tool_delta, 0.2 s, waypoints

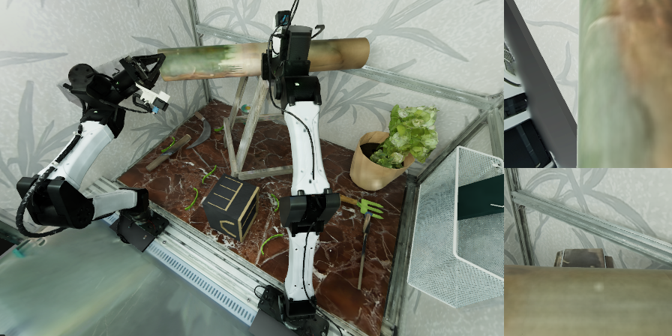R 62 292 642, -17 15 97, 99 0 17, 20. L -252 290 616, 81 -33 49, -13 71 69, 12. Camera 782, 0 78 62, 100 0 0

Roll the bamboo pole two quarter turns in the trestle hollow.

R496496500501498500499 L501501498498500496488
